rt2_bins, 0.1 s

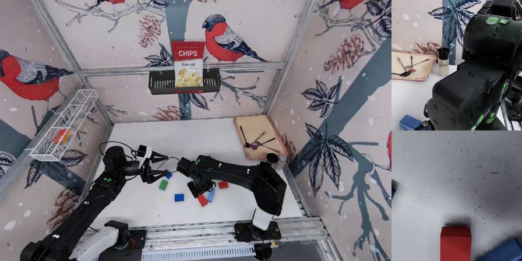R 168 -54 86, -1 0 -100, 46 -89 0, 47. L 205 86 293, 8 -99 -7, -99 -8 8, 67. Camera -125 -28 871, 66 -2 -75, -5 -100 -2

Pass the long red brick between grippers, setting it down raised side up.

0 128 128 123 128 128 128 122 128 128 128 128 128 128 62
